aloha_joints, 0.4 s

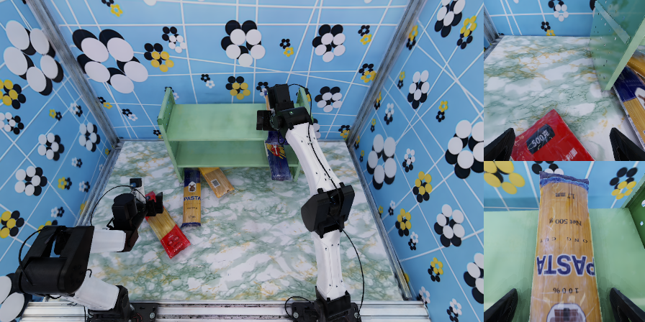R joints 17 126 140 -56 14 12, 562 -174 295, 75 -3 -66, -3 -100 0, 92. L joints 0 89 21 43 -1 -1, 381 301 84, 90 0 -43, 1 -100 2, 93. Camera -115 -54 886, 64 0 -77, 0 -100 0
[-0.004, 1.551, 0.364, 0.753, -0.011, -0.026, 1.00, 0.301, 2.207, 2.446, -0.985, 0.242, 0.213, 1.00]

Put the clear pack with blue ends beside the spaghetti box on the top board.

[-0.004, 1.551, 0.364, 0.753, -0.011, -0.026, 1.00, 0.337, 2.034, 2.279, -1.064, 0.247, 0.229, 1.00]
